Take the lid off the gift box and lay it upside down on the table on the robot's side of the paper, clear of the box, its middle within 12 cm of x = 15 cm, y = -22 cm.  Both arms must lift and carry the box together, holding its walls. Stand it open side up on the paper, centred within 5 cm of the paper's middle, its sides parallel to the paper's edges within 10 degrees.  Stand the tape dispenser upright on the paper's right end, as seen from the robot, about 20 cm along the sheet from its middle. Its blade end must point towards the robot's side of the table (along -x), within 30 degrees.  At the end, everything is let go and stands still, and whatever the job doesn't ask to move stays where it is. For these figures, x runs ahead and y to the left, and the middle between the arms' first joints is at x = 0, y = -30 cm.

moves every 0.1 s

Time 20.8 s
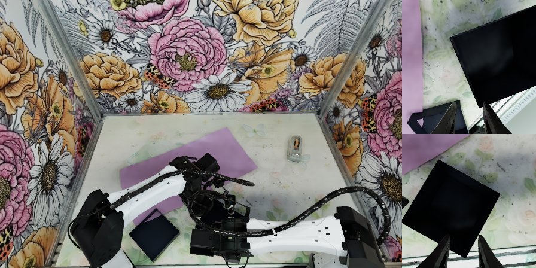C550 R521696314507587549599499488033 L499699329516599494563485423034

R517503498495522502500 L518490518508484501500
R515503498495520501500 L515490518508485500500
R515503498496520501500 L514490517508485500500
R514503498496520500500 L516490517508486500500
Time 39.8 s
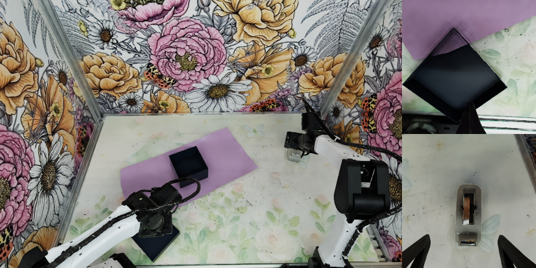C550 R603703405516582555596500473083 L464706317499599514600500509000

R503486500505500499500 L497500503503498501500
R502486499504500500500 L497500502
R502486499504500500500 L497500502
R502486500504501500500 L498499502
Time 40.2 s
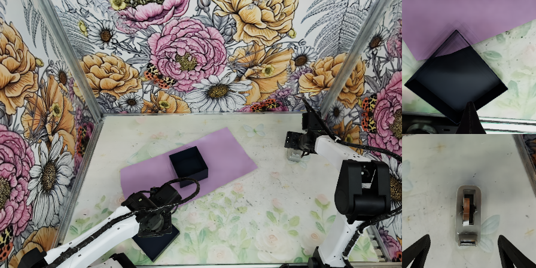C550 R603701404516581556596500474083 L464706317498599516599501510000

R502489500503501500500
R501494500
hold
R500502499
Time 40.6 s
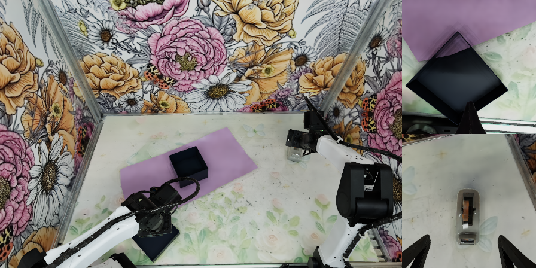C550 R603699405516580558596500473083 L463706318497599517599501511000

R500502500
R500502500
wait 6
R502512503 L502514500499501500490
R503522507 L504528500
R505536512 L507537499
R506548515 L511536501
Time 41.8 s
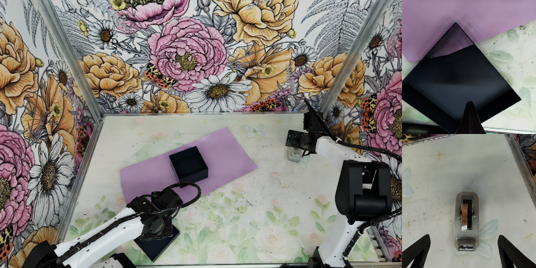C550 R604701406516579559596500473083 L463713317495599515599503511000

R504541512 L513521505502500497500
R504539514 L517513507503499497500
R504536518 L519508506503499497500
R503529516 L515507502
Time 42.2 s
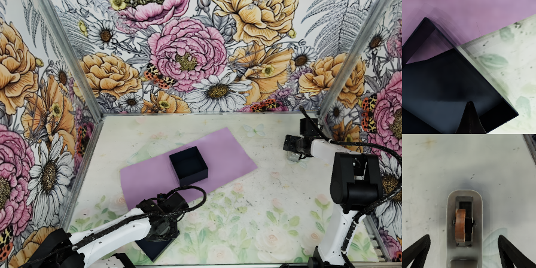C550 R606715410517581557596500472083 L468719318497599516600502509000

R502527512 L518504503
R501519509 L522502504
R501512508 L530500504
R500512505 L536497506
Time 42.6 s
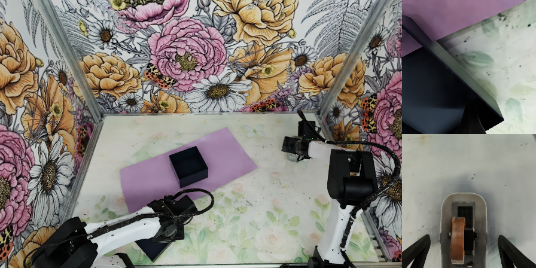C550 R606719412517580558596501472083 L474721317496599515600503508000

R500511503 L541496507502498498500
R500511501 L543497506502497498500
R500512500498498500460 L545497505501497499500
R500512500498498500460 L547497504501497499500
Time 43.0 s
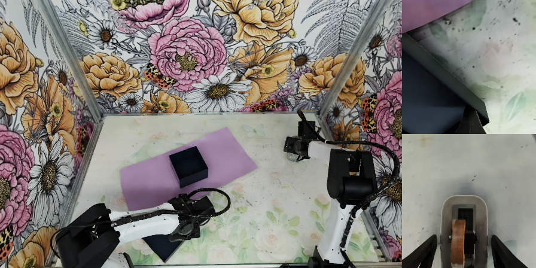C550 R606719412517579559596501472059 L487721319497599516600502508000

R500511500498499500460 L547498505501497499500
R500509500499499500460 L546499504
R499509500499499500460 L542499503
R499509500499499500460 L540499501
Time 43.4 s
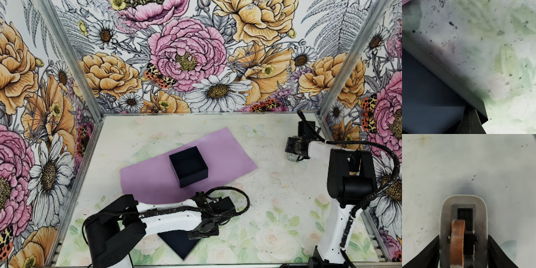C550 R606719412517579559596501472053 L502720321499599517600500509000

R499509500 L532499500
R500509500 L526500499
R500508500 L515500499
R500509500 L509499499
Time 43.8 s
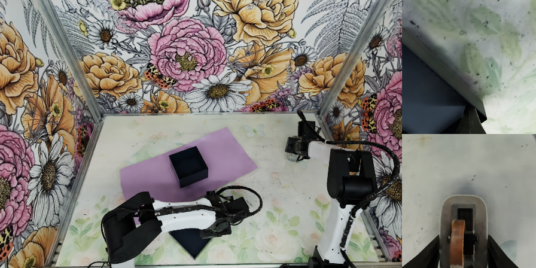C550 R606719412517579559596501472053 L511720321499598517599499510000

R499504500 L500490498
R500498500 L495481498
R499492500 L490469499
R499486500 L486458500
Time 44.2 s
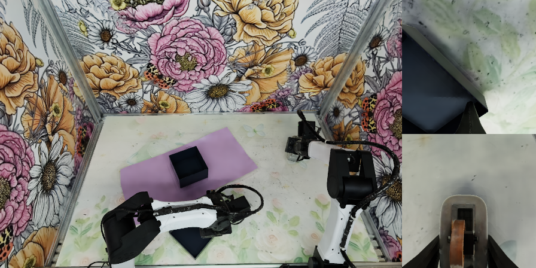C550 R606719412517579559596501472053 L510716321497599516599501511000

R499482500 L485453501
R499482500 L487464500
R499471500 L473465503
R500461501 L460462505499501503500
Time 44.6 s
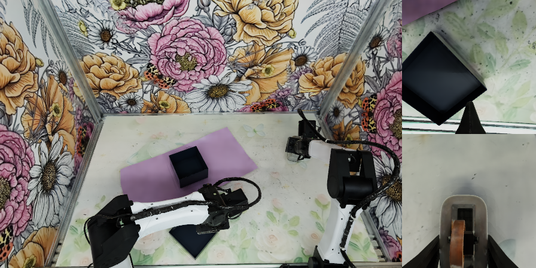C550 R606719412516580557596501473053 L508706321499598517599499511000

R500461501 L466468505
R500463503 L477478501500502502500
R501463505505500499490 L489493497499504503500
R501463506506500498490 L494499498498503503500
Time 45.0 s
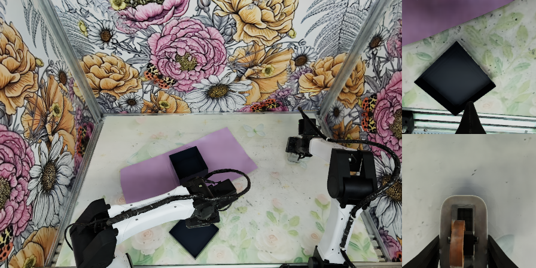C550 R606718411515583554596500473053 L500698323499598518599499513000

R501464506506500498490 L496499498499503503500
R501464506506500498490 L497499498499502502500
R500464507506500499490 L498499498
R501466510508500499490
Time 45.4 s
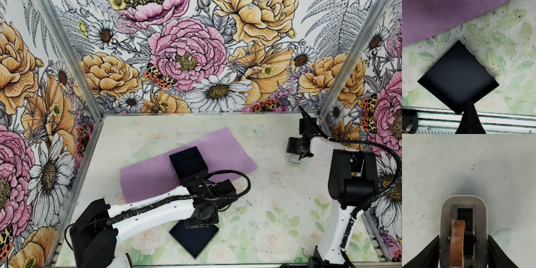C550 R606716409515585551596499474053 L499698322497599517599501511000

R501470514509500499490
R501479512508500499490
R500491508505500499490 L501498501
R500500505 L502498501
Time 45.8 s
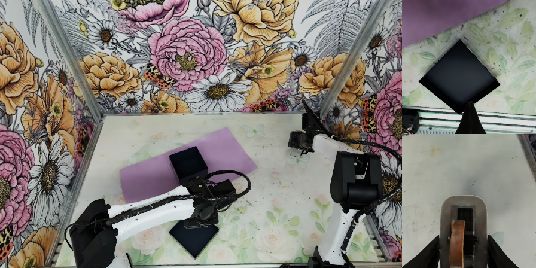C550 R606709412515581557596500474053 L499698322497599517599501511000

R500503503 L502499501
R501503503
R501504501
R500505500
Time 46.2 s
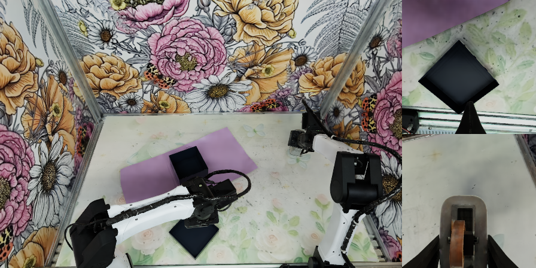C550 R606708413515580558596501474053 L499698322498599517599501511000

R500506499
R500506498
R501507498
R501507497
R501506497
R486505497498498500490 L495500502500501500500
R471503496498495500490 L490499504501502500500
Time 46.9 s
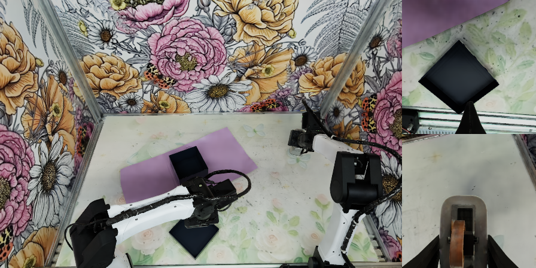C550 R606708413516579559597500474053 L499698322498599517599501510000

R459501496498493500490 L483499507502504501500
R449499495498491501490 L476498509503505501500
R448495494499491501490 L471498509503506501500
R465495493499495501490 L476498508503505501500
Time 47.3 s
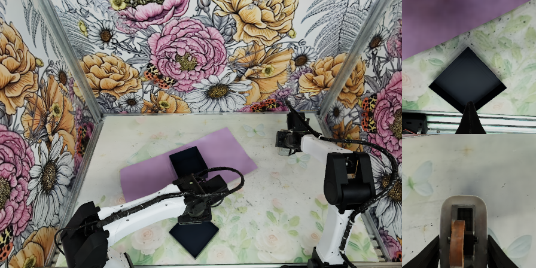C550 R592708413510580560599500484053 L494697324498598518600501508000

R468494492499497501490 L474499509504506501500
R467492492499498501490 L470500511504506502500
R461490492499498501490 L463500513505506502500
R467490492 L471499511504506502500
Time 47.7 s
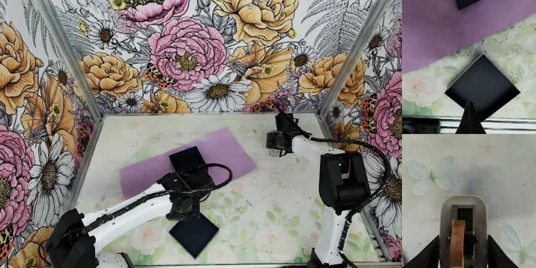C550 R579709412506580559600499490053 L484697328498598521600501505000

R464489493499497501490 L471499510505506502500
R465487496500498501490 L469499512505506501500
R461485497501498501490 L462500514505505502500
R469484500 L470499511504504501500
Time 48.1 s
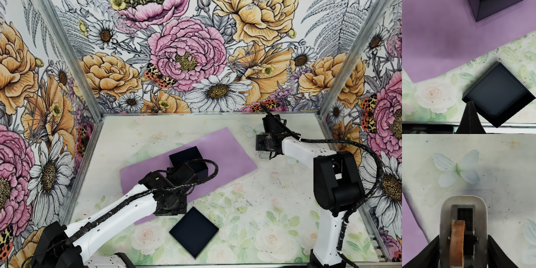C550 R569709410504581559600499495053 L475696331498597524600501503000

R465487500501498501490 L473500511504504501500
R464491500500498501490 L472501511504504501500
R460495499499498500490 L467501513505503500500
R468499499 L476500509504503500500
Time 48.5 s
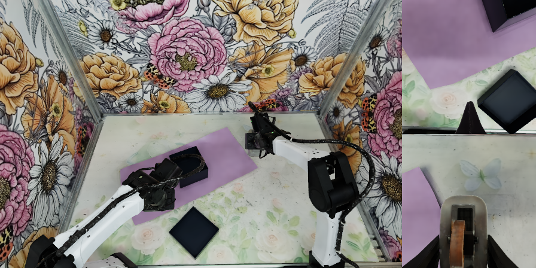C550 R555705410499579562600501501053 L464695335497596528600502504000

R466505497497499500490 L481500508504504499500
R467509496497499499490 L483501508503504499500
R462510497497498499490 L478502509503502498500
R470507498 L485501507503502498500
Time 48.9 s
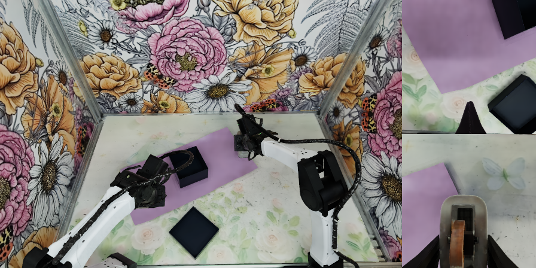C550 R545706409497579561600500505053 L458694338496595530600503504000

R470514498498499499490 L491502505503503498500
R473521499498499499490 L495502504503504498500
R472528500499499499490 L493502505503502498500
R480525501 L495502504503502498500
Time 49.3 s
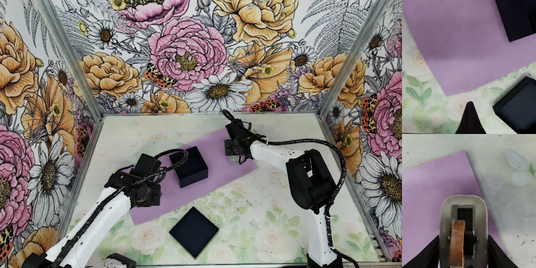C550 R534714407494581558599499510053 L454694339497595531600502503000

R488515503 L499502503502502498500
R495506505 L501502501502502498500
R499503506502503501490 L501502501
R500508504 L501502501
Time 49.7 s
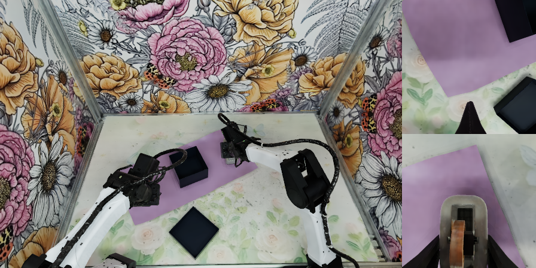C550 R531716408493580559599500512053 L454694339498595532600502502000

R502512502 L501502501
R502514501 L501501501
R503514500 L501501501
R503512499
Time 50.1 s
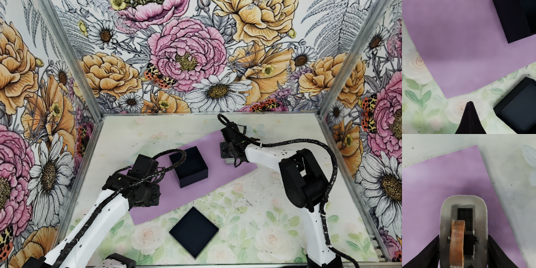C550 R531717409492580560599501512053 L454695339499594533600501501000

R504511499
R504511498499502499528
R504511498498502499528
R504512497498502499525
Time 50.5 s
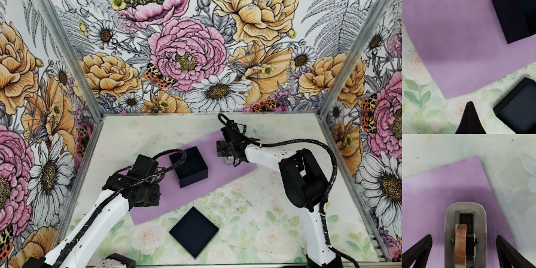C550 R530716411491577563599502511079 L454695340499594533600500501000

R506516491495502497500
R507518489493501497500
R506518489493501497500
R506518489493501497500
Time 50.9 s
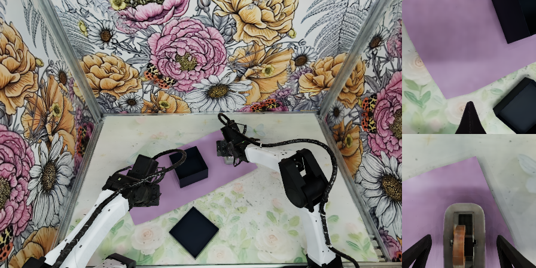C550 R530716410492577563599502510079 L454695340499594533600500501000

R505506487494500497500
R504492485495500498500
R503474484
R502457484
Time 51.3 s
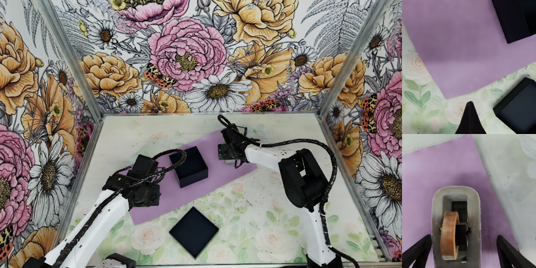C550 R532719407496581558600499509079 L454695340499594533600500501000

R501440484
R498444490504499502500
R497443491505499502500
R497444490504499501500
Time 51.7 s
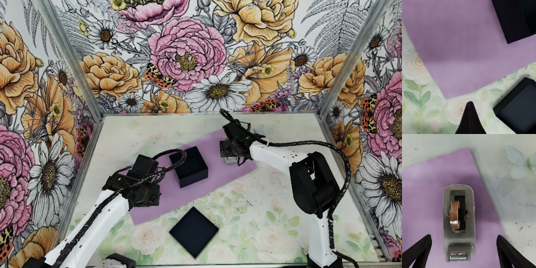C550 R533708403496582557600499509079 L454695340499594533600500501000

R497441489503499501500
R495439493504499502500
R495439495505500503500
R497446496505500503500
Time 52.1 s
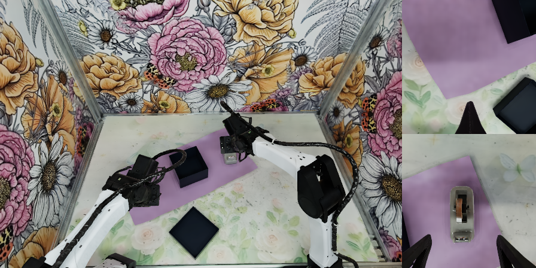C550 R533697400496582557600498509079 L454695340499594533600500501000

R498453495504500502500
R498457495504499502500
R497458496504499502500
R497459497505499503500
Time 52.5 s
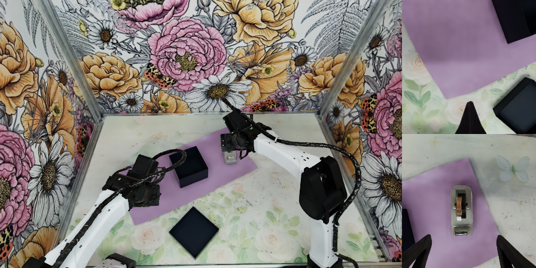C550 R534693399497583556600497509079 L454695340499594533600500501000

R496459498505499503500
R497460498506499503500
R496459498506499503500
R496460498506499503500
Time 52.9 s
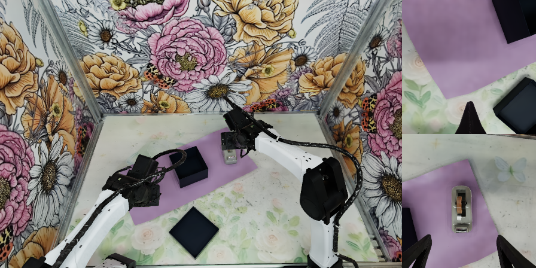C550 R534690398498583555600497509079 L454695340499594533600500501000

R496462499506499503500
R496465500506499504500
R497468500506499504500
R496469500506499504500
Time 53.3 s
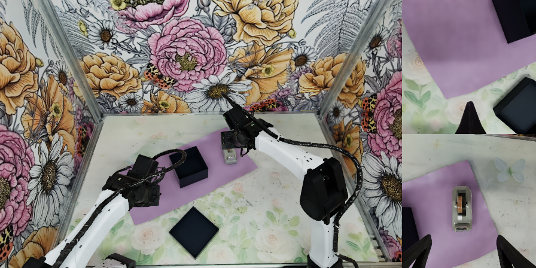C550 R534689398498583555600497509079 L454695339499594533600500501000

R496469500506499504500
R496469500506499504500
R496471501506499504500
R496479501504499503500
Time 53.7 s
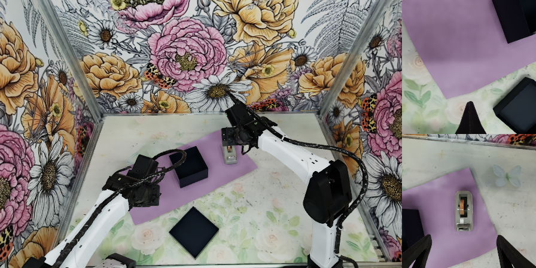C550 R533683398495581559600499509079 L454695339499594533600500501000

R498493501
R499504500
R499509499
R499508499
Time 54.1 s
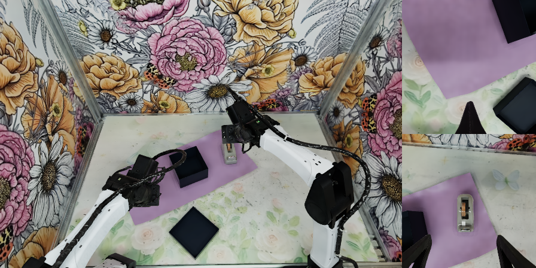C550 R533679398494579561600501509079 L454695339499594533600500501000

R499508500
R499508500
R499507500
R499507500
R499507500
R499507500
R499506500
R500505500
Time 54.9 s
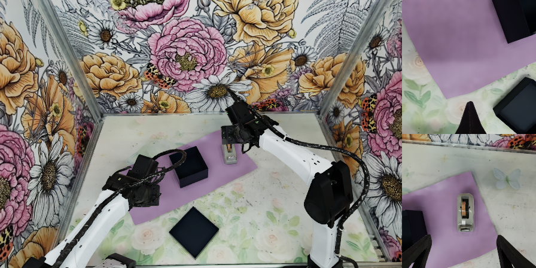C550 R533680398494580560600501509079 L454695339499594533600500501000

R500503500
hold
hold
L500500501500500500540
L500500501500500500540
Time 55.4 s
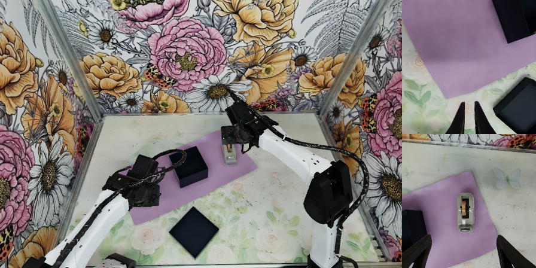C550 R533680398494580560600500509079 L454695339499594533600500501026

L500500501500500500540
L500499500500500500540
L500500500500500500534
L500500500500500500515
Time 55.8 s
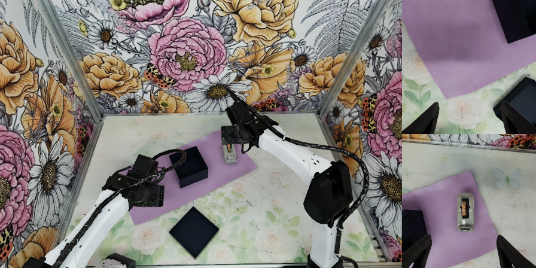C550 R533680398494580560600500509079 L454695339499594533600500501079

L500499501
L500499501
L501500501
L501500500
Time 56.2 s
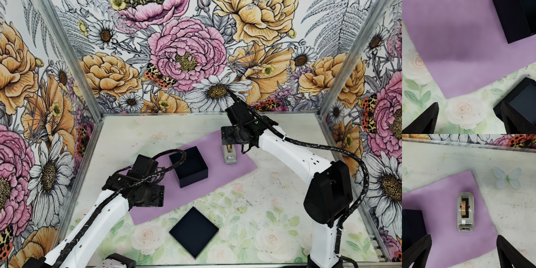C550 R533681398494580559600500509079 L454695339499594533600500502080

hold
hold
hold
hold
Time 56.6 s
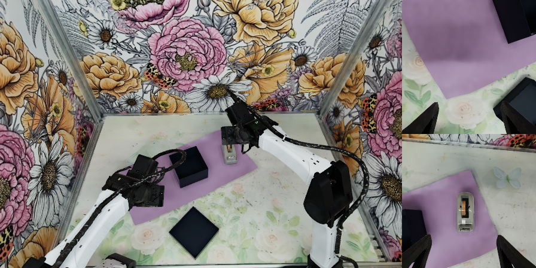C550 R533681398494580559600500509079 L454695339499594533600500502080

hold
hold
hold
hold
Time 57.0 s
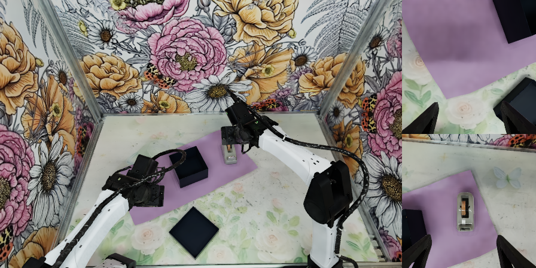C550 R533681398494580559600500509079 L454695339499594533600500502080

hold
hold
hold
hold
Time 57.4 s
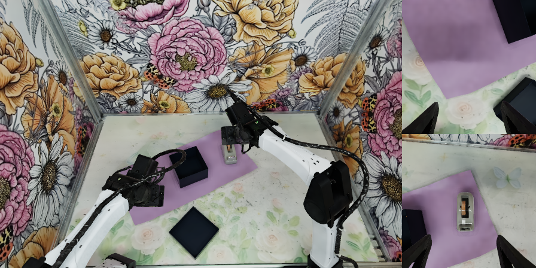C550 R533681398494580559600500509079 L454695339499594533600500502080

done
